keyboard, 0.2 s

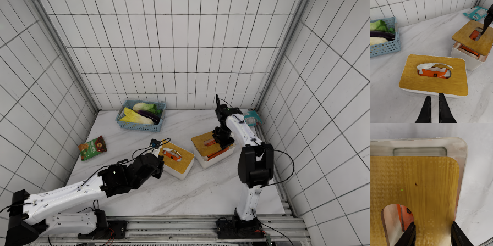R 185 760 497, -2 100 3, 46 3 -88, 44. L -111 657 364, 33 55 77, 92 1 -40, 5. Camera 885, 0 76 65, 100 0 0

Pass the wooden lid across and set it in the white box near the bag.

R> x44 L> x1
